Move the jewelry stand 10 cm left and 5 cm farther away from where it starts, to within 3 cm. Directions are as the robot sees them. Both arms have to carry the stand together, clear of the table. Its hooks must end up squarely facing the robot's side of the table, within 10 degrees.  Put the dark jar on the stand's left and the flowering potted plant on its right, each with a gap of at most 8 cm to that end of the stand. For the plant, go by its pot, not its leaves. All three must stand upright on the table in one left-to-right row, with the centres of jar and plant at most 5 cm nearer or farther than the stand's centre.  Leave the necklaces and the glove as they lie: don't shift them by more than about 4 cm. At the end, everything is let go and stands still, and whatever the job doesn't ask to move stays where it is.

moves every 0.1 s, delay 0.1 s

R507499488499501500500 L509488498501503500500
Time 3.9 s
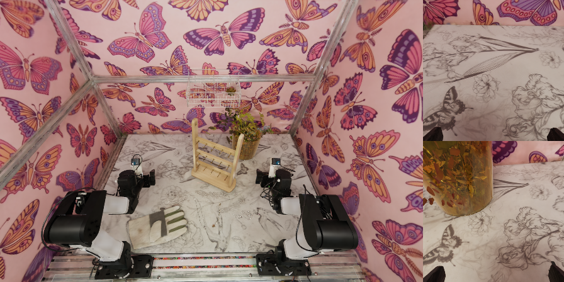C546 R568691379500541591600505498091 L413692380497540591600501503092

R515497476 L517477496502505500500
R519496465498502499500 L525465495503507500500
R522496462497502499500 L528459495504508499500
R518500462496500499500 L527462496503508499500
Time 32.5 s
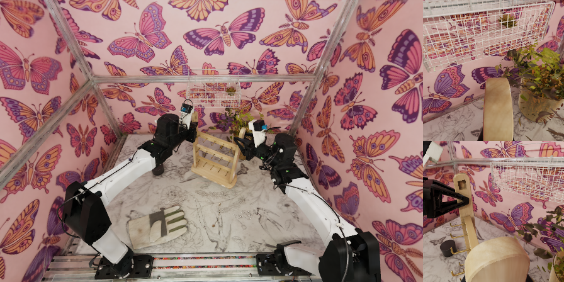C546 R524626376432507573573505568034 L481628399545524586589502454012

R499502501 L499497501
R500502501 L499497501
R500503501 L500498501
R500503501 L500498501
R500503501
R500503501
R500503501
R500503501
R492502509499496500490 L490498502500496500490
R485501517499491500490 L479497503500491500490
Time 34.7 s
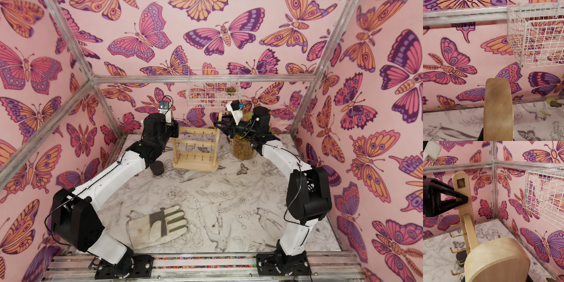C546 R502626400408505540540503592034 L454626403505522597600505493012

R486515510497493498490 L487515499498494498490
R491517506497496498490 L492517499498496498490
R494518503498497498490 L496518498499498498490
R495519502498498499490 L497519498
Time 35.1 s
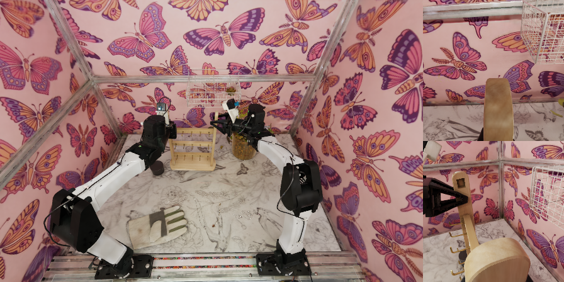C546 R499628403406505534535504594034 L450628403500522598600505499012

R495520502498498499490 L498519498
R496520501 L498518498
R497520500 L499519498
R497521500497499499490 L499519498
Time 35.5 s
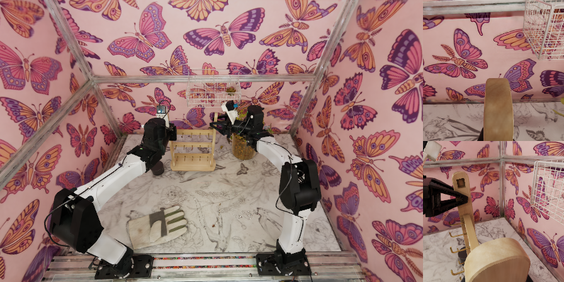C546 R498630403406506533534503594034 L450631403499522598600504501012

R497518500497499499490 L499516499
R497515500497499500490 L499513499
R497514500497499500490 L499512499
R497514500497499500490 L499512499
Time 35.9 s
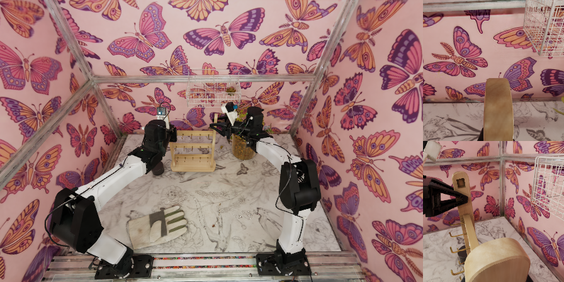C546 R498632403406506533533503594034 L450632403499522598600504501012

R497514500497499499490 L499512499
R497513500497499500490 L499511499
R498510500497500500490 L500508499
R499507500 L501504499
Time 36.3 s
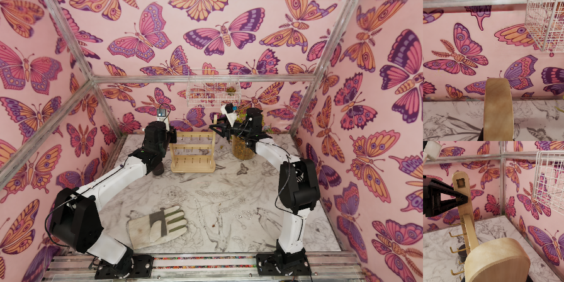C546 R498634403406506533533504594034 L449634403498522598600504501012

R500505500 L501502499
R500505500 L501502499
R500505500 L501502499
R500505500 L501502499
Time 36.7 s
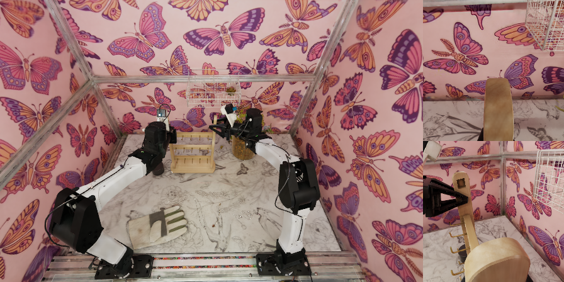C546 R498634403406506533533504594034 L449634403498522597600504501012

R500505500 L501502499
R500505500 L501502500
R500505500 L501502500
R500505500 L501502500
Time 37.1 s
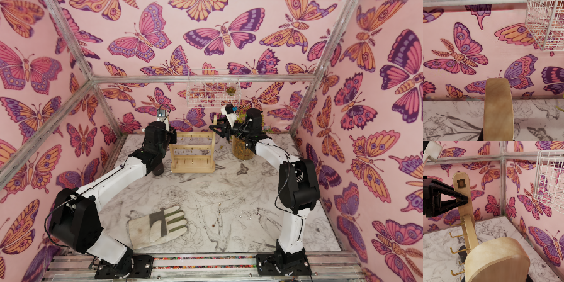C546 R498634403406505533533504594034 L449634403498522598600504501012

R500505500 L501502500
R500505500 L501502500
R500505500498500499540 L501502500499500500540
R500505500498500499540 L501502500499500500540
R500502501497500499527 L500504500498499501533
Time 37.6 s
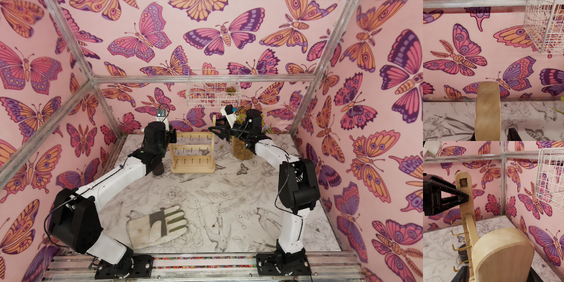C546 R497636403405506532532503595060 L450632402500520598600501500036

R503494502 L499516502494498504505
R504490503 L499524503492498506500
R503488503 L499525503492498506500
R503487502 L499523503493498506500
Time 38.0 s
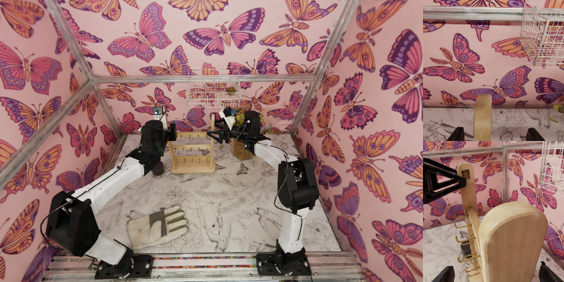C546 R497638402405509531532506595075 L450629402501517599600498499055

R502489502 L498519503494498505500
R515492496501504501500 L498508489497499504500
R529493491500506501500 L499497476
R541496487501509501500 L499492465
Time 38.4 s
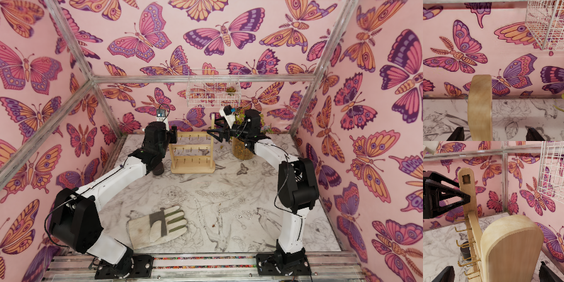C546 R498637402406508532533506594075 L449635402499523597600502501055

R547494485503510501500 L497488457
R544499487504513500495 L491488458
R541507489503516499495 L485493460500500499500
R537517492502517498492 L479501465498501500508
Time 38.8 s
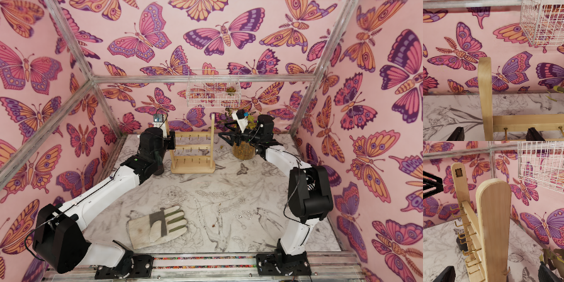C546 R511639399410509542543508590072 L449631390499522598600503500055

R537521495502518498495 L476505467496502500508
R537523497502519498492 L474508471496503499509
R537522498503519498494 L471510473495504499505
R537520497504519497492 L471512474495505499508
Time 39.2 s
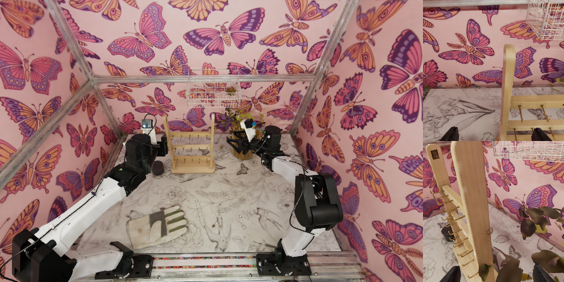C546 R522649397419514556558510581062 L441630381499524597600503500065

R537518498504519497495 L474513475495507500506
R538519498504519497492 L476513475495508500508
R538519498504520497494 L477513475495508500505
R539520498504520497491 L478514474495509500508
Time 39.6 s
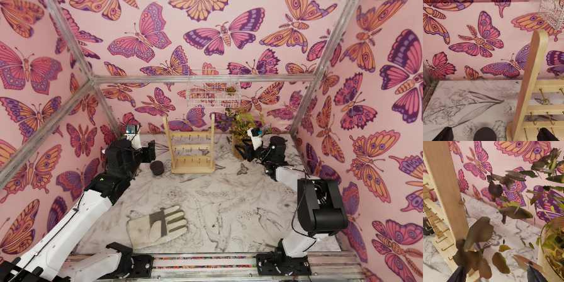C546 R533659396431518570572510569052 L429632374500527596600502499075

R538519498504521496494 L480514474495509500505
R539518500505521496492 L481514474495510500508
R539518500505521496495 L482514475494511499505
R540518501505520496500 L483515474494511499508
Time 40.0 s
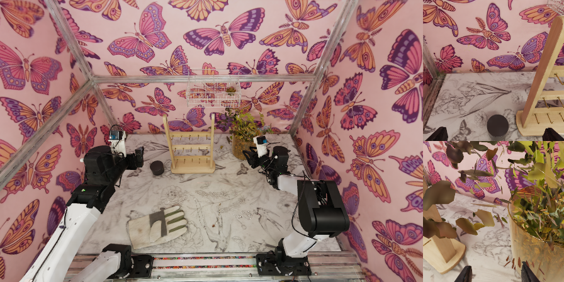C546 R543669395446522581584508554042 L418633367502531595600501497085

R540521502504518497500 L484515474495511499505
R540526503503517497500 L497513481496511499500
R540530503502517497500 L507511488497511499500
R538529503502517497500 L514509495498510499500
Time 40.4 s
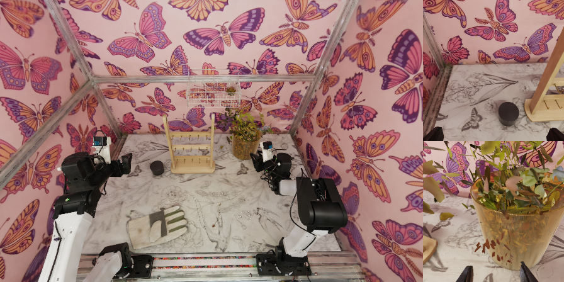C546 R554677396461523589592506538041 L409635360505535594600500495091

R538526504502517497500 L511506497500507499500
R527514502503512497500 L508505498500505500500
R526512502503512497500 L506504498500504500500
R524511501504511498500 L504503498
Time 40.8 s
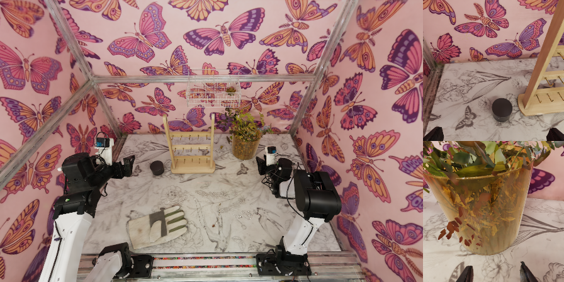C546 R564686398475526593597504525041 L412636360510536593599500489091

R524516501502511498500 L503500498
R519513499502509498500
R516508498502508498500
R515505498503507498500
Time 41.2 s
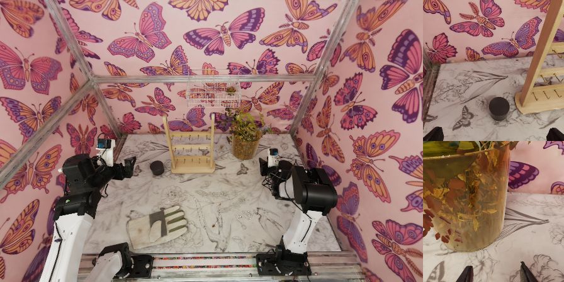C546 R569691399483527595599502517041 L413637359513536592599500487091

R515507498502507499500
R515508497501506499500
R513507497501506499500
R512505498502505499500
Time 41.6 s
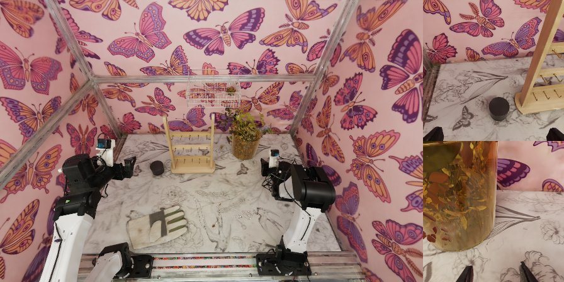C546 R572694400488527596599501512041 L413637359513536592599500487091

R512505498502505499500
R512505498502505499500
R510502498502504499500
R507499498502503499500
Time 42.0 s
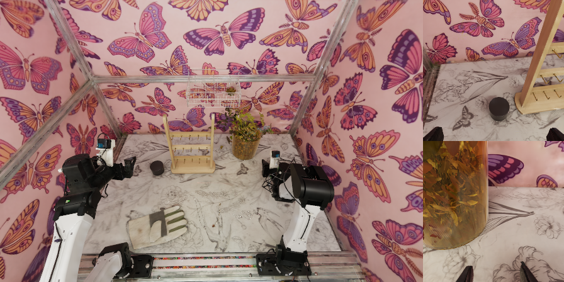C546 R574696400492527596600501508041 L413637359513536592599500487091

R506497498503503499500
R505497498503502499500
R505497498502502500500
R504499498
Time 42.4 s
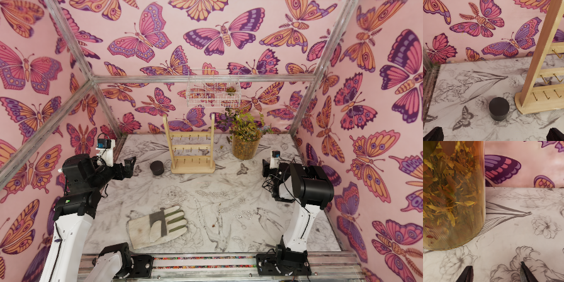C546 R575696400493527596600500507041 L413637359513536592599500487091

R504500498
R502501497
R501502497
R500503497
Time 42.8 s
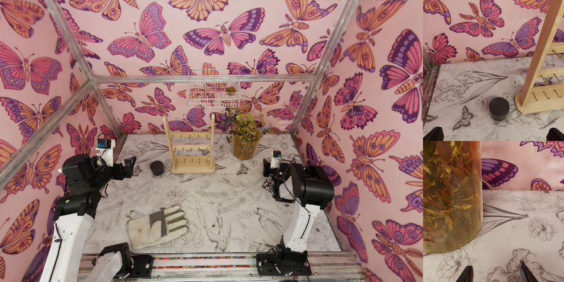C546 R576695400494525597600500506041 L413637359513536592599500487091

R500502499
hold
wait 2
R501502514502498500500
R503503529504497500500
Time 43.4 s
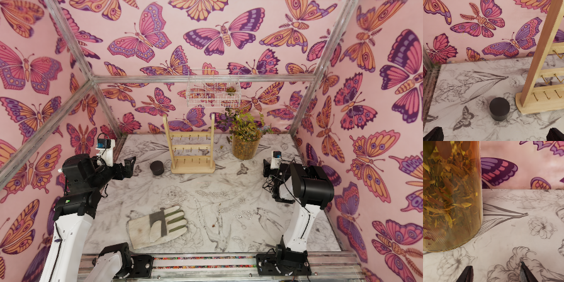C546 R576696400494525597600500506041 L413637359512536593599500487091

R504502542506495500500
R502496548509493500500
R500492547510492500500
R499493546510491501500
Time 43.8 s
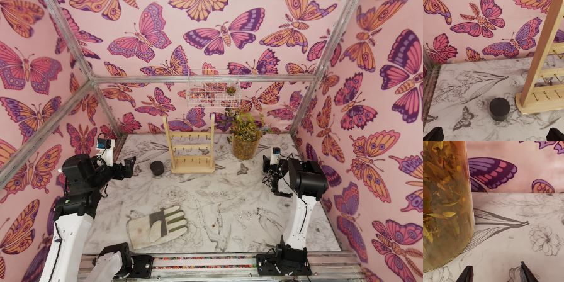C546 R578699412493522597600501507041 L413637359512536593599500487091

R498495545509491501500
R498495545508491501500
R497496545508491501500
R496498545507491501500
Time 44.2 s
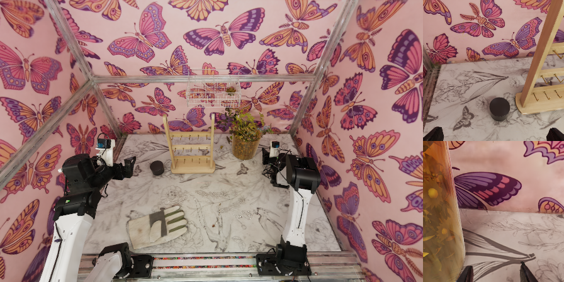C546 R580699427487513598599500513041 L413637359512536593599500487091

R493502544504486501500
R490506542501481501500
R485506538499476501500
R480507534497472501500
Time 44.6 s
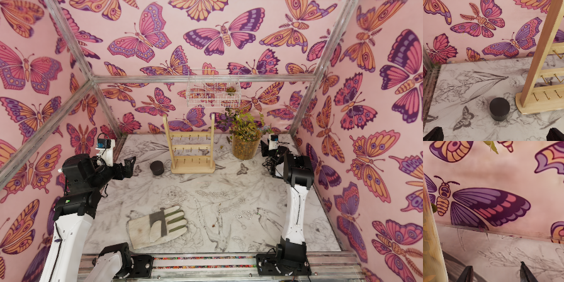C546 R580698442476504597597499524041 L413637359512536593599500487091

R472509529496469501500
R467511525495468500500
R463513520494468500500
R462514516493469500500
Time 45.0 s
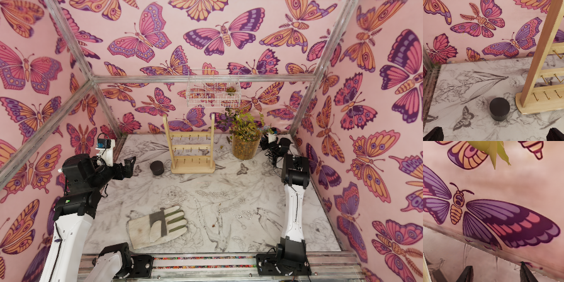C546 R575697454452501588588498548041 L413637359512536593599500487091

R463513511493472500500
R464513507493474500500
R460513495493476500500
R454513485493477500500
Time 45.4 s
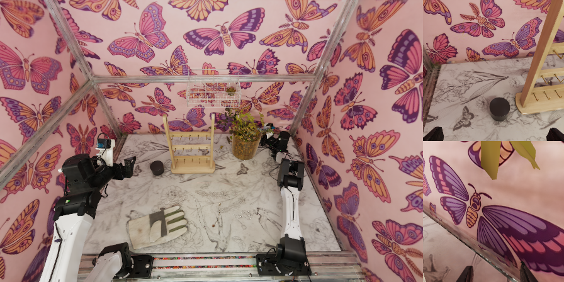C546 R570698460434502575575497566041 L413637359512536593599500487091

R449512476493478500500
R449507472496478500500
R452502469497477500500
R453486469501476499500
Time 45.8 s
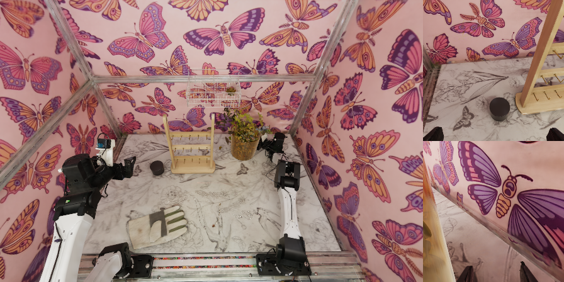C546 R559705455422506563563502578041 L413637359512536593599500487091

R451484465500474500500
R449483462500472500500
R453483462500473500500
R460483464501475501500
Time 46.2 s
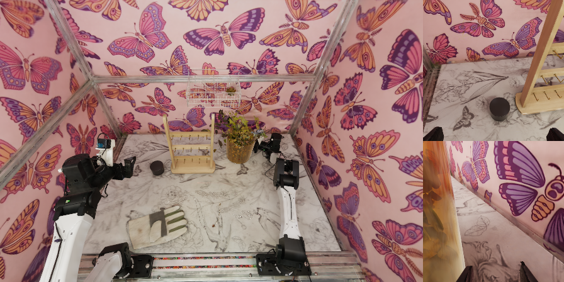C546 R550705447412507547547502588041 L413637359512536593599500487091

R467483467501478501500
R476482475501483501500
R479482477500486501500
R480482479500488501500
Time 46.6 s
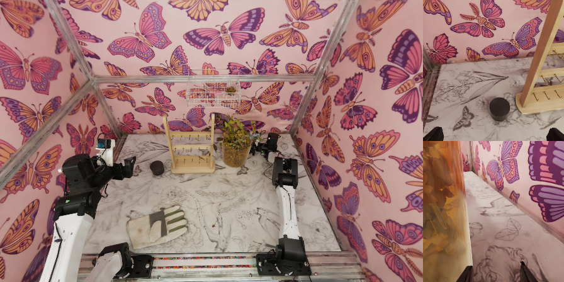C546 R544706440406507534534501594041 L413637359512536593599500487091

R480481479499489502500
R480481480500489502500
R480481481500490502500
R481481481500490502500
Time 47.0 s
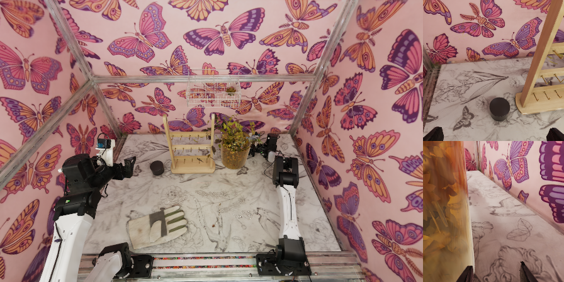C546 R542706437405507531531501595041 L413637359512536593599500487091

R481481481500490502500
R482481483500491502500
R484481486500492502500
R485481489500492502500
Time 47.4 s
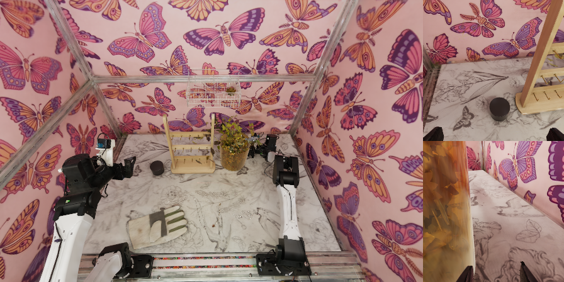C546 R541706434404507528529501596041 L413637359512536593599500487091

R486481490500492502500
R486480491500493502500
R487480491499493502500
R488481493500494502500
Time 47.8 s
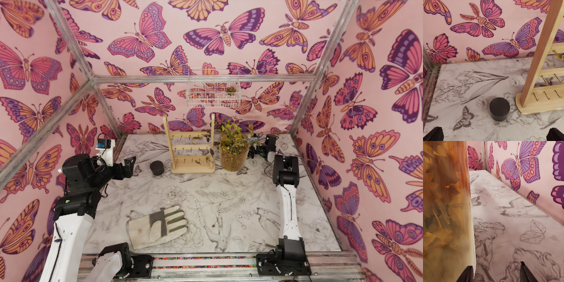C546 R540705433404507527527502596041 L413637359512536593599500487091

R492483495501495502500
R498488498502498501500
R502495500
R503499502
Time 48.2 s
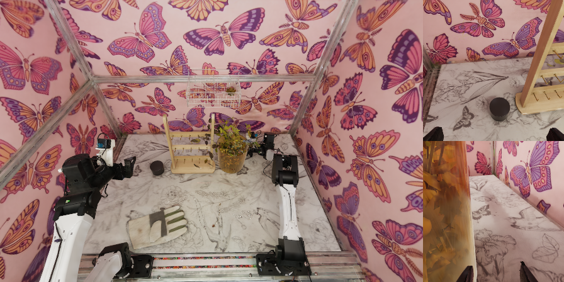C546 R536701431402506521521502598041 L413637359512536593599500487091

R503501502
R503502502
R503502502
R502502502
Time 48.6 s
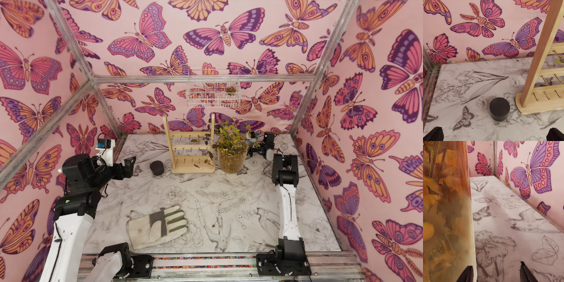C546 R536700431402505521521501598041 L413637359512536593599500487091

R502503501
R501503501
R501503501
R500503501
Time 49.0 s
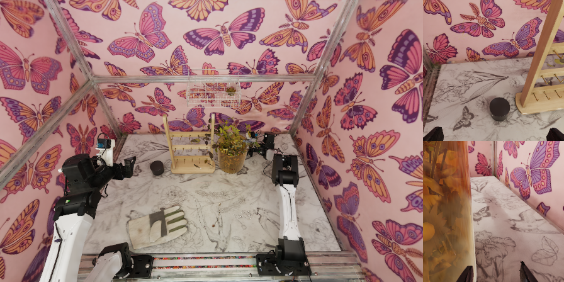C546 R536700431402505521521501598041 L413637359512536593599500487091

R500503501
R500502501
R501502501
R501502501
R500502501
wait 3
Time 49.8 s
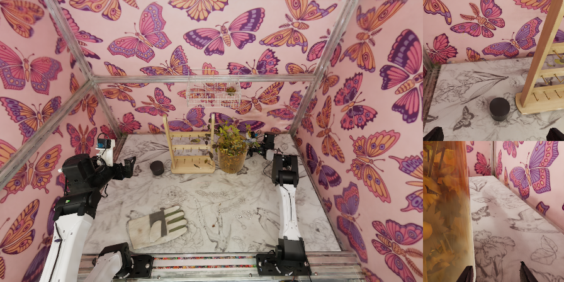C546 R536700431403505522522501598041 L413637359512536593599500487091

hold
R506500509
R511498519
R517498519500501500500
R522508510496503500500
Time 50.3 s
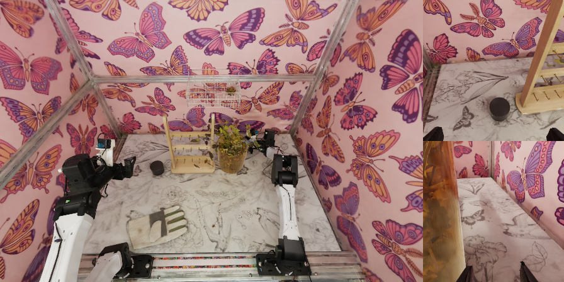C546 R537695436403505522522497597041 L413637359512536593599500487091

R526520496492507500500
R527520491492511499500
R529512485494515498500
R532488486501518496500
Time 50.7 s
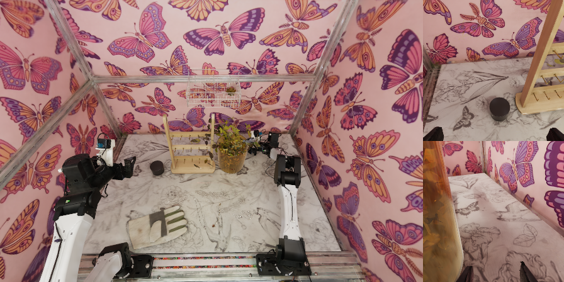C546 R544703433404508528529507595041 L413637359512536593599500487091

R537470489507520494500
R541470490508521493500
R542476488507522493500
R540482485504523493500
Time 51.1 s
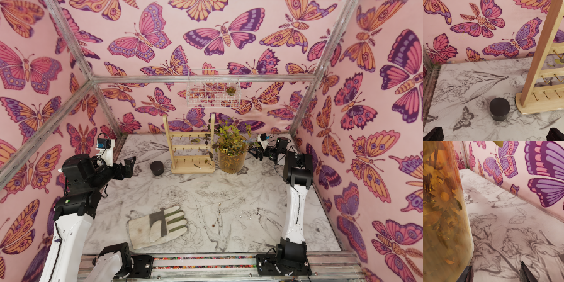C546 R554699426412514546547507588041 L413637359512536593599500487091

R536484481503523494500
R534483480503523494500
R533480478503523494500
R532479477502524494500
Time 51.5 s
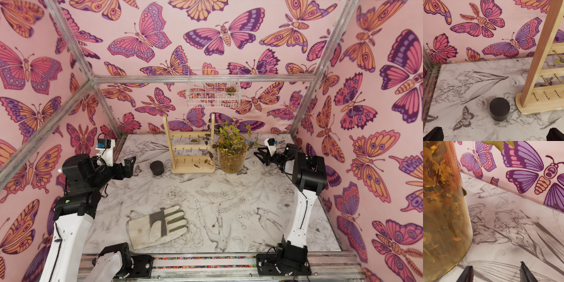C546 R564697416425520563565507575041 L413637359512536593599500487091

R529479475501524494500
R527479474500524494500
R525480473499524494500
R526482472499524494500
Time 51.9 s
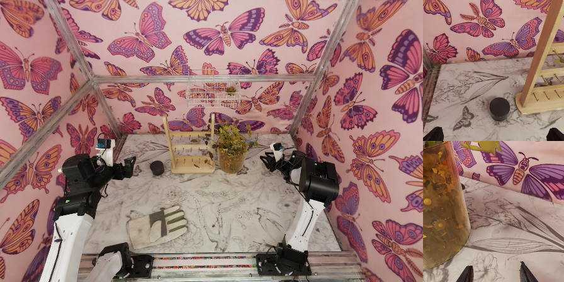C546 R570692405442526577581506559041 L413637359512536593599500487091

R525484473499523495500
R524487477499520496500
R521489482499517496500
R517493490500512498500
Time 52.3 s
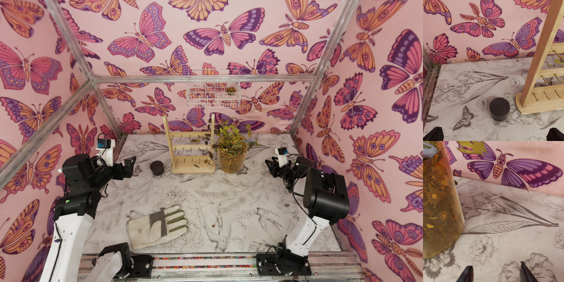C546 R575687394460531586591503541041 L413637359512536593599500487091

R514496491499511498500
R512499491498510499500
R511498490498509499500
R510496492499508499500
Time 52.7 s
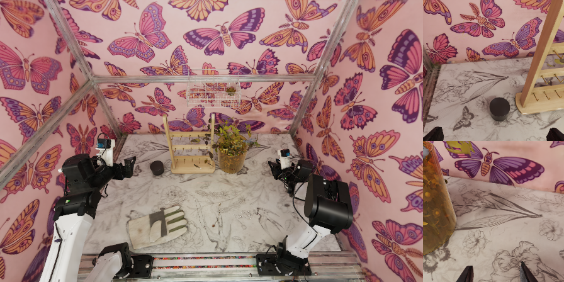C546 R578686390470533589595501532041 L413637359512536593599500487091

R509497493499507499500
R509498492498507500500
R508499492498506500500
R508498493499506500500
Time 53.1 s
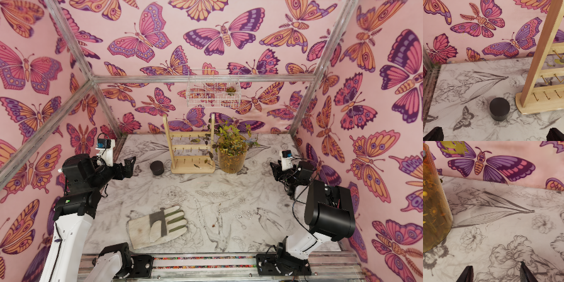C546 R579685387475534591596500526041 L413637359512536593599500487091

R507500496499505500500
R506500498499503500500
R506500500
R505499500
